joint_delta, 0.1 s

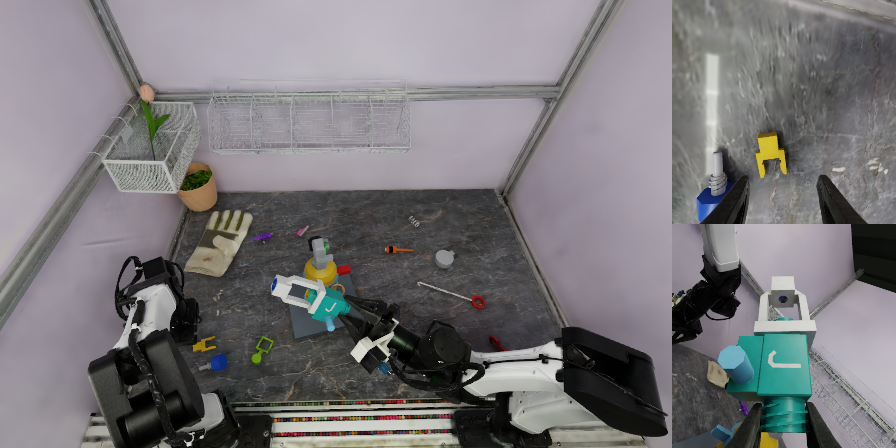R joints 67 79 22 74 5 -53, 168 41 287, 47 83 29, 44 -51 74, 33. L joints 27 80 48 -52 -5 -73, 210 421 74, 6 11 -99, 98 17 7, 47. Camera -110 67 878, 63 -2 -77, -2 -100 0

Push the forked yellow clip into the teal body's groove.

R500500500500500500467 L526513485485521458499
